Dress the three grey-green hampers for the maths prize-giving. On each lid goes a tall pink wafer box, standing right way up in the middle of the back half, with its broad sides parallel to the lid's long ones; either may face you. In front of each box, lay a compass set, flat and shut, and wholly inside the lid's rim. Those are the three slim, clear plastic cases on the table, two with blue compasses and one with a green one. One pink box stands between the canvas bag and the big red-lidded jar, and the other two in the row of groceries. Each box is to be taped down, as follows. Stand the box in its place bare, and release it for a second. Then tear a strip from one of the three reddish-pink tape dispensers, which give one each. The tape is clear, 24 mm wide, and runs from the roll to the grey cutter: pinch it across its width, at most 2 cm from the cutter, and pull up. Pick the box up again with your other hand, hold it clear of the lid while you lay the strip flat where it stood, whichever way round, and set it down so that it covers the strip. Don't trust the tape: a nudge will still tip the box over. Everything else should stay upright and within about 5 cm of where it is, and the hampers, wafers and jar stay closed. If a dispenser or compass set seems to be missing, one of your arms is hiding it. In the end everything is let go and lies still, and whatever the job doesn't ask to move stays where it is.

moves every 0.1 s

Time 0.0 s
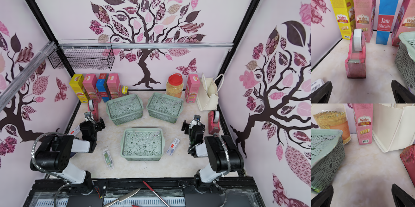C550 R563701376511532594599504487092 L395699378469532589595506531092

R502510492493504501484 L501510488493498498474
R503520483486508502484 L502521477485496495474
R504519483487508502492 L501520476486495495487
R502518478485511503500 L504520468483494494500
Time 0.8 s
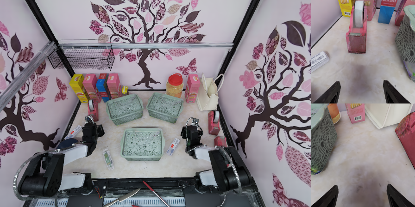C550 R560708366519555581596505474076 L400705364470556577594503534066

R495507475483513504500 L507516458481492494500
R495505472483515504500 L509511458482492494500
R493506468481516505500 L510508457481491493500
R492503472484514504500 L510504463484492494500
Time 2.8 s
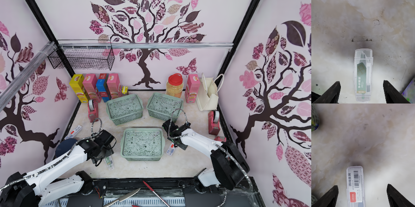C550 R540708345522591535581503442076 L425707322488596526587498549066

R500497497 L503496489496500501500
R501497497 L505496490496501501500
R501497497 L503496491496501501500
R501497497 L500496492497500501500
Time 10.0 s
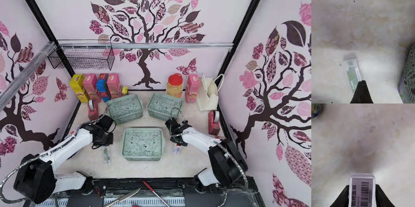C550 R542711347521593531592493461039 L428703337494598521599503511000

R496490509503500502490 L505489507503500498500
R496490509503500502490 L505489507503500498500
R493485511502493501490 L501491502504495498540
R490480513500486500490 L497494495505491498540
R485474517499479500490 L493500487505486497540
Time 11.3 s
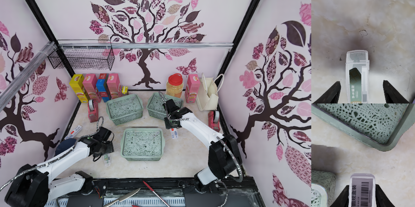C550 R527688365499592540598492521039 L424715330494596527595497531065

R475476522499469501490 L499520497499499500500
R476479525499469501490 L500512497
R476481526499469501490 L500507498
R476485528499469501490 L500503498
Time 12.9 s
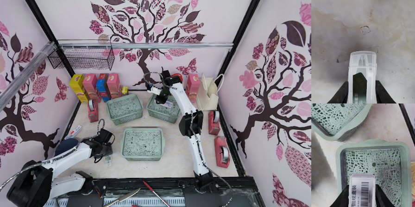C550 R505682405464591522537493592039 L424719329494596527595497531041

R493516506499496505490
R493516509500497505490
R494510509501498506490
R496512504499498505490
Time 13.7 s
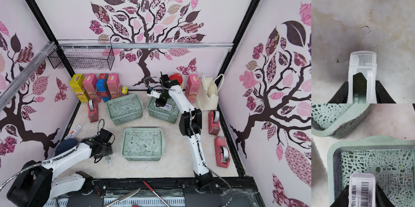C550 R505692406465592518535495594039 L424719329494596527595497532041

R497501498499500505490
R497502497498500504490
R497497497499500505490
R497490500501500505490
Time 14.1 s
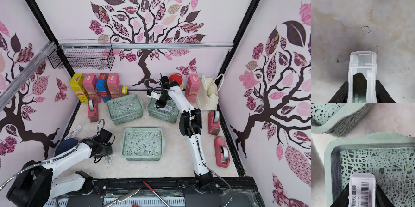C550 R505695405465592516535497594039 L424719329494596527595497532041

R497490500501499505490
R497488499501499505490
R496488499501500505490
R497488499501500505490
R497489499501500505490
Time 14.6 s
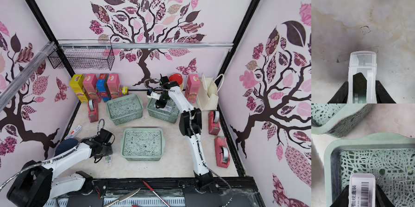C550 R505695405464592516535498594039 L424719329494596527595497532041

R498489499501500504490
R498489500501500503490
R498492500
R499497500
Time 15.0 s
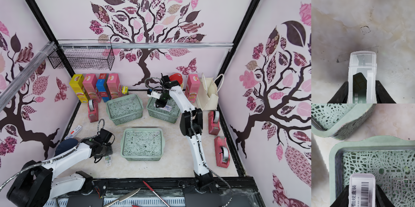C550 R504693405461591516535498594039 L424719329494596527595497531041

R500498500
hold
hold
hold
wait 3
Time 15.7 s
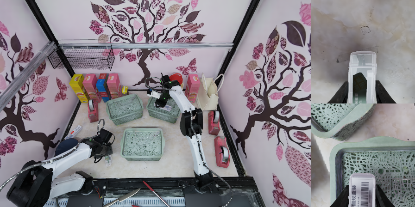C550 R504693405461591517535498594039 L424719329494596527595497531041

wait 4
R501505500 L500500500500500500514
R501509500501500498490 L500500500500500500514
R501510500 L500500500500500500513
R502512498500500498490 L500502501
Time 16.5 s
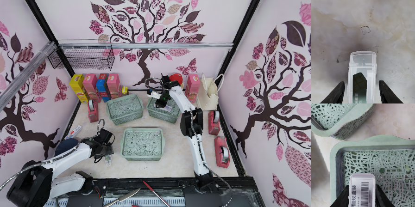C550 R505693405461591516535498594039 L424719329494596527595497531053

R503513497499500498490 L501503502
R503513495 L501504502
R502511496499499498490 L500505501499501501500
R502508498 L500507500498501501500
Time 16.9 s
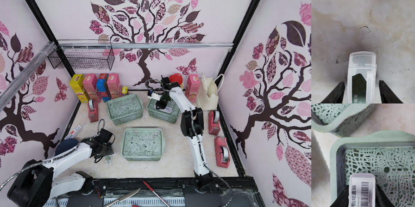C550 R505696403462591515535499594039 L424719329494596527595498531053

R501506500 L499509498497501502500
R501506500 L499508498497501502500
R501506500 L499505499
R501506500 L500503500
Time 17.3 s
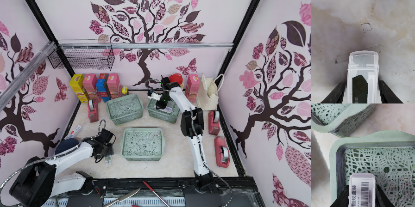C550 R505696404462591515535499594039 L424721329493597524595499531053

R501506500 L500502501
R501505499 L500502501
R501504500 L499502501
R500502500 L499501501500500500460
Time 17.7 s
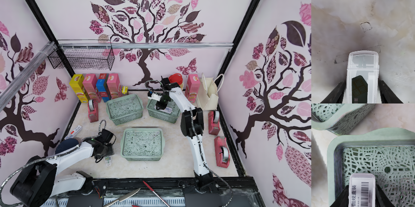C550 R505697403463592515535499594039 L424721329492597524595500531053

L499500501500500500460
L499500501500500500460
L500500500500500500460
L500500500500500500460
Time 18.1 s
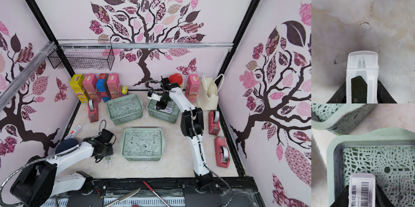C550 R505697404463592515534499594039 L424721329493597524595500530042

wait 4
R500500500499501500514 L498489494497502501490
R500500500499501500514 L496478487494503503490
R500500500499500500513 L501465496495508502490
L507457508498513500490
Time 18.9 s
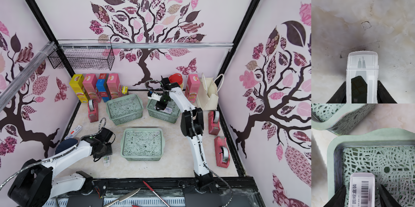C550 R505696404463591515534498594051 L424715329492597522596502526042

L508461512499515499490
R501501496497500499500 L510466516498518498490
R502499493496500499500 L512470519498521498490
R502499492496500499500 L513474519498519498490
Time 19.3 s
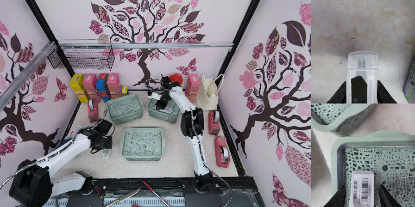C550 R506694403463592515534498594051 L427705336495597524599502510042

R502494493496501499500 L516473523499522498490
R502488494496501499500 L517471526499525498490
R500475503501502501500 L519468532499527497490
R499474508504503503500 L520467534499528497490
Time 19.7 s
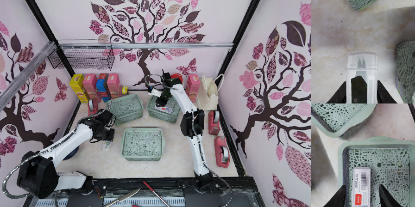C550 R505684404461590519535495594051 L431696346501597524599502487042

R506483513506506506500 L521469532499529497490
R512488517508509509500 L522472530498530497490
R522487519512512512500 L522475530498530497490
R527474523518515514500 L522478531498530497490
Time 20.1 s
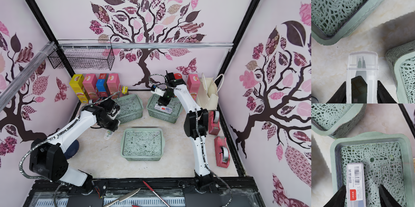C550 R511685406460588525543494590051 L437688358507597523592502461042

R516471521518511513500 L516485519498522497490
R515472522520511514532 L516487520498522497490
R519479521520512515532 L517488524498523497490
R528488515519514516516 L520488534498526496490
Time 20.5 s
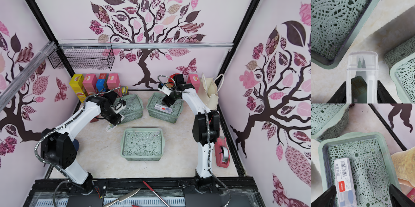C550 R520681408456579542556487582083 L441685367511597519581502441042

R534484518521516516500 L521489537498528496490
R536479521524517517500 L520492533497529496490
R534476520526517517500 L520493531496530496490
R533476518526516517500 L519496529497530496490
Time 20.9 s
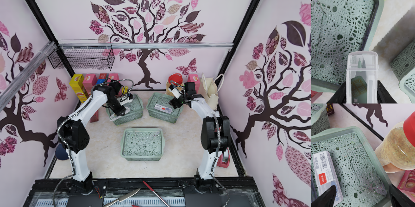C550 R533682409457566562572484568083 L447684382516597516562502422042

R534475517526516516500 L518498529497529496490
R533474516526515515500 L517503528498525496490
R532474514525515515500 L517506529500521495490
R524474512522511512500 L513507520500516495490
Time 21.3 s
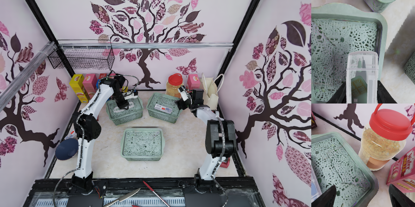C550 R545682412462550578584484551083 L451686396520597514543504410042

R526473510523512512500 L510516515500510495490
R531474508524513513500 L509524513501505495490
R537477505525516514500 L506529504498502495490
R542478505526517514500 L504531498496500496490
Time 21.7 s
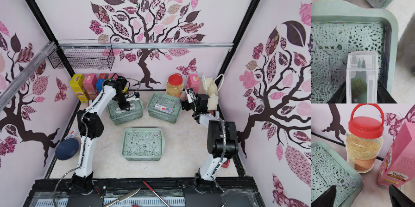C550 R555681412469533589592487537083 L452695397519598510538502407042

R541479506526518514500 L505516498498500495490
R541484507525518514500 L506501501501500494490
R538496508522517513500 L506496502501500495490
R536502508520517512500 L505496501501500496490
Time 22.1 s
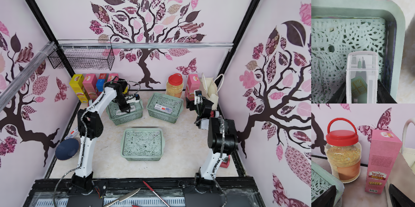C550 R566680415482513597598493519083 L452698397521597509538501407042

R530510512517515510500 L505496500500500496490
R524513514515513508500 L505496500500500496490
R518508511512510505500 L504496499500500497490
R513502513510507503500 L504496499500500497490
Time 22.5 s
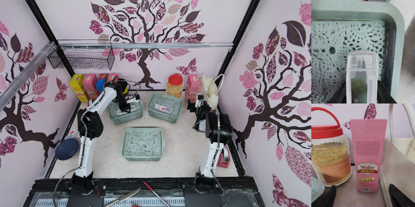C550 R572690418491506599600499509083 L453698397522597509538501407042

R509495514510505502500 L503497499
R507498515508504501500 L502496499
R506506512505504501500 L502497499
R505508508503503501500 L502497499
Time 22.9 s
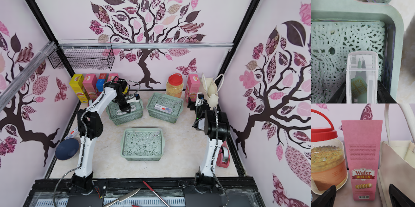C550 R574691423494502600600499506083 L453698397523597509538500407042

R504504507503503501500 L502497499
R502499508503502501500 L501497499
R501498509503501501500 L500497499
R500500509 L500498500
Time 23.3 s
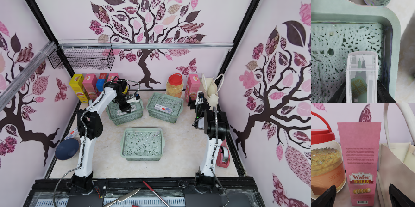C550 R575689426495500600600499505083 L453698397524597509537499407042

R499505509 L499498500
R498508506 L499498500
R498509504 L499498500
R498508502 L499498500
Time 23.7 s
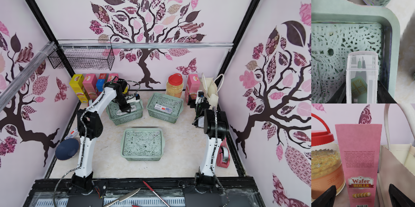C550 R575689427495500600600499505083 L453698397524597509537499407042

R498508501 L499498500
R499507501 L499498501
R499507501
R499505500
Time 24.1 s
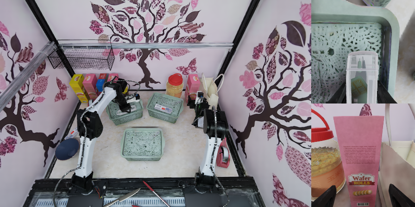C550 R574692427495502600600500505083 L453697397524597509537499407042

hold
R500495500503500500500
R501494500503500499500
R500497500
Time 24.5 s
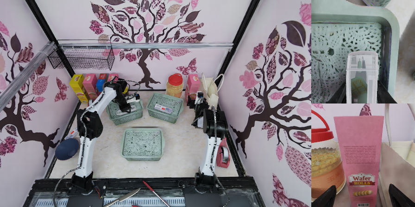C550 R574691428495500600600500505083 L453697397524597509537499407042

hold
hold
hold
hold
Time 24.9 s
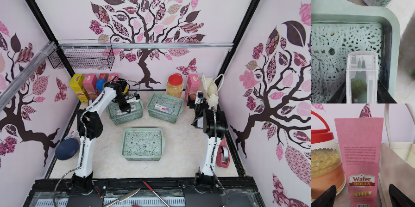C550 R574691428495499600600500505083 L453697397524597510537500407042

hold
hold
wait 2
R500504509498500500500 L500501500499500500514
R500508518497501500500 L500501500499500500514
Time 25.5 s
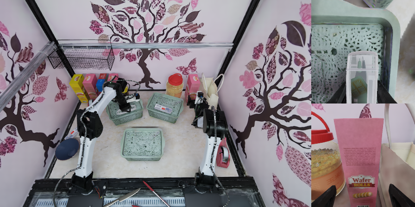C550 R574690429495498600600500505083 L453696398524596511537501407048

R499509527496501500500 L500502499499500500513
R498511530495501501500 L499506497
R498510529496500501500 L498503492496500501500
R498509526496500501500 L497498488494500502500
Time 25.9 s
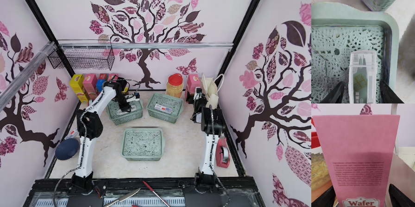C550 R574690439495497600600499505083 L453695398524597511537501407055

R499508519497500500500 L497490488494500502500
R498506515 L498482491495500501500
R498505508 L496480493497500501500
R499505504 L494486492496499502500
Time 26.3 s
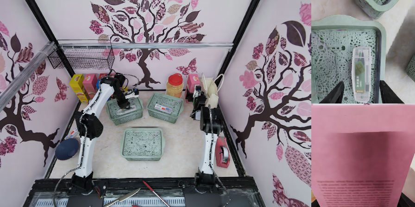C550 R574690444495498600600499505083 L453684397525596513537503407055

R499507501 L480496490493497503500
R500506501 L467501491493495504500
R500506501 L455509490492493506500
R500504501 L450510488492492506500
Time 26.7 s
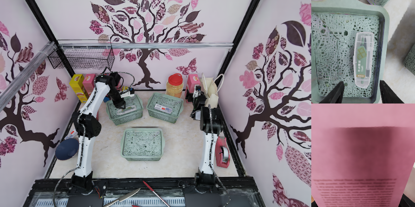C550 R574691444495499600600500505083 L444684395521597509544499410055

R499503500 L458503488495494505500
R499502500500500500460 L461496489498495505511
R500501500501500500460 L460496490498496505511
R500500500501500500460 L456501489497495505506
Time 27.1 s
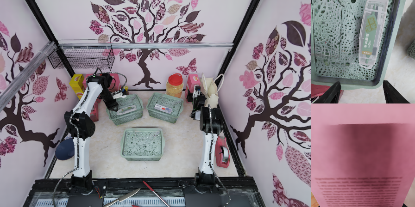C550 R573692444495500600600500505061 L431684392516598506551497414066

R501500500501500500460 L467503492498497504500
R501500500501500500460 L467506490498496504500
R501500500501500500460 L466505491499496504500
L460506490499495504500
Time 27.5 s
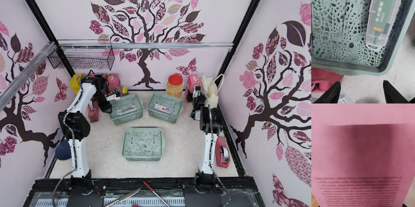C550 R573692444495500600600499505061 L420686388512599503557495418066

L465503494500496504500
L463506492500496504500
L464509490500496504500
L460511487499496505500
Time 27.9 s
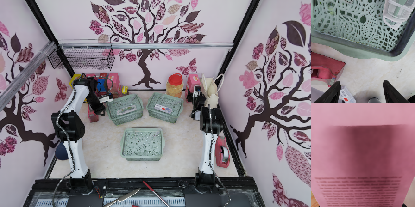C550 R573692444495499600600499505061 L409689385509600501563495423066

L465507491500496504500
L465508492500496504500
L465510489499496504500
L460512486499496505500
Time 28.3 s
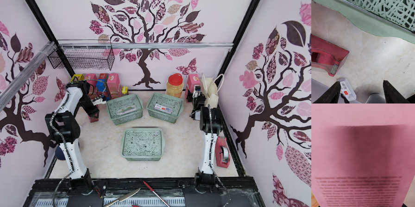C550 R573692444495499600600499505061 L398692381506600500569496428066

L466510489499497504500
L465510488499496504500
L465510488499496504500
L461513484498495505500
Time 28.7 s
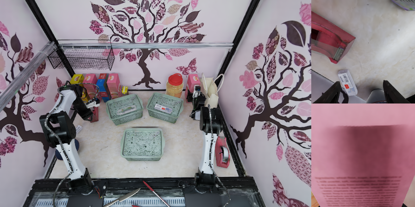C550 R573692444495499600600499505061 L386696377503600498574497433066

L468510487499496504500
L468510487499497504500
L467510486499496504500
L466510485499496504500
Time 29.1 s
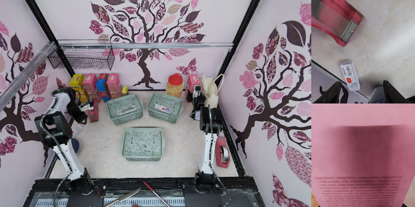C550 R573692444495499600600499505061 L376699373500600497579498439066

L463512483498495504500
L466511484498496504500
L472510486499497503500
L477510487498498503500
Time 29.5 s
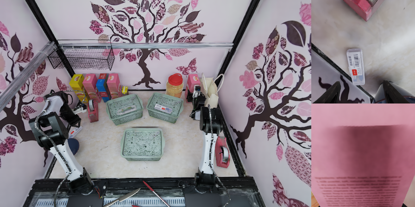C550 R573692444495499600600499505061 L366702369497600495583500445066

L481510489498499502500
L483509490498499502500
L486509491
L490509491
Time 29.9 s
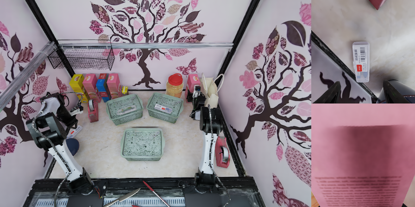C550 R573692444495499600600499505061 L361703367495600496585502447066

L492509492497500500500
L493510491497500500500
L492511490497499499500
L492512489496499499500
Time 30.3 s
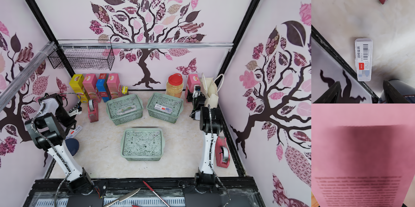C550 R573692444495499600600499505061 L358703366495600496586502449066

L492511490496499499500
L496511492496500499500
L498511493497501499500
L499511494497501499500
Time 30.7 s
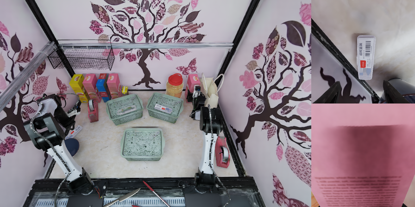C550 R573692444495499600600499505061 L357704365495600495587502450066

L499511494497501499500
L499509494497501499500
L499509494497501499500
L499508495497501499500
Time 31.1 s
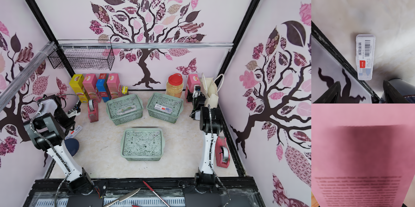C550 R573692444495499600600499505061 L357705364495600495587502450066

L500507497
L500506498
L501505499
L501504499
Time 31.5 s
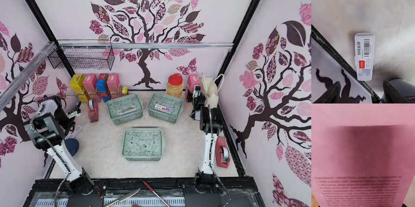C550 R573692444495499600600499505061 L357706363495600493586500449066

L501502500
hold
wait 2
R500492499498500500490 L499508503501500500500
R500483499496501501490 L497517506502500501500
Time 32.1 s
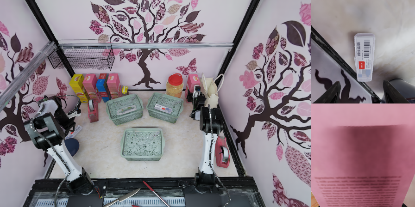C550 R573692444495499600600500505061 L357707364495600493586500449066

R499470496497501500490 L497527505
R497458493498501499490 L497531504
R494452481500499497490 L498527504
R490446471502497495490 L497521504
